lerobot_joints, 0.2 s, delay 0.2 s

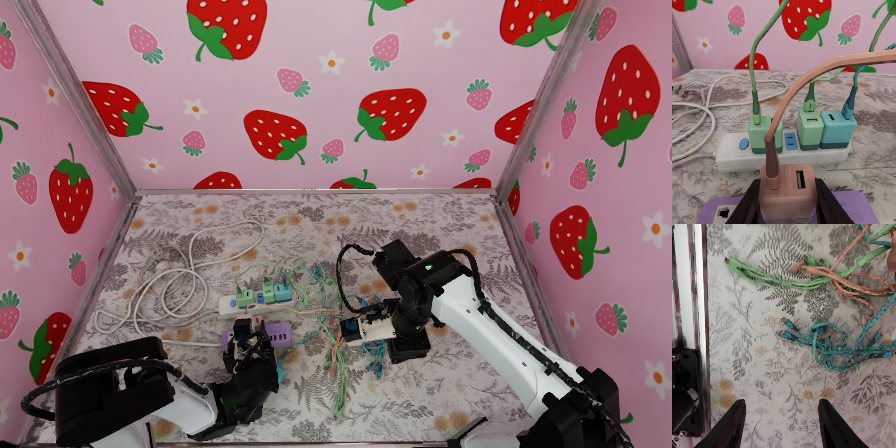R joints 32 78 70 -79 -9 -66, 180 -165 164, -3 16 -99, 99 13 -1, 55. L joints -65 98 16 55 -68 -25, 257 127 82, 98 9 -18, 9 -100 -1, 39. Camera -126 -54 887, 65 0 -76, -1 -100 0
{"right_j1.pos": 31.5, "right_j2.pos": 77.5, "right_j3.pos": 69.9, "right_j4.pos": -79.1, "right_j5.pos": -8.5, "right_j6.pos": -66.1, "right_grip.pos": 58, "left_j1.pos": -65.1, "left_j2.pos": 98.2, "left_j3.pos": 16.0, "left_j4.pos": 55.1, "left_j5.pos": -67.6, "left_j6.pos": -24.8, "left_grip.pos": 41}

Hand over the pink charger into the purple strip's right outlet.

{"right_j1.pos": 31.5, "right_j2.pos": 77.5, "right_j3.pos": 69.9, "right_j4.pos": -79.1, "right_j5.pos": -8.5, "right_j6.pos": -66.1, "right_grip.pos": 59, "left_j1.pos": -64.9, "left_j2.pos": 99.5, "left_j3.pos": 15.8, "left_j4.pos": 56.2, "left_j5.pos": -67.3, "left_j6.pos": -24.8, "left_grip.pos": 0}
